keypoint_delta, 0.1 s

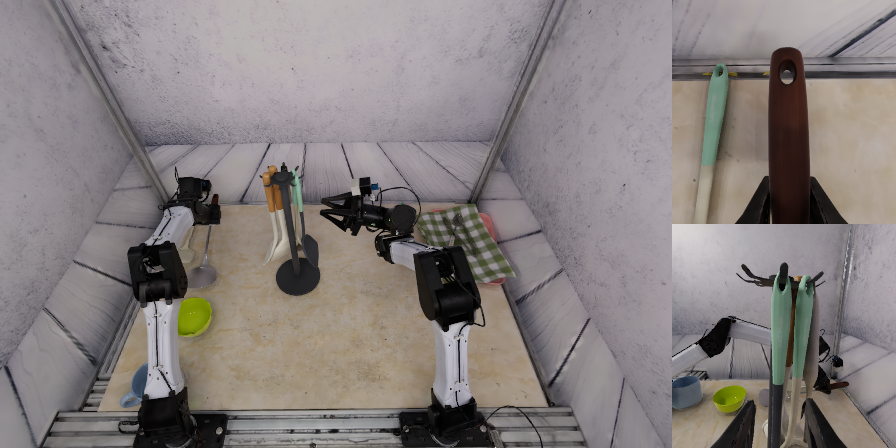R -25 584 579, -97 -23 4, 6 -4 100, 30. L -437 838 786, -3 79 62, 100 2 2, 23. Camera 891, 0 74 67, 100 0 0

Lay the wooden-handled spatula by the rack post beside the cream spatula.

R496521505499499495498504504 L498526499483509486529511488
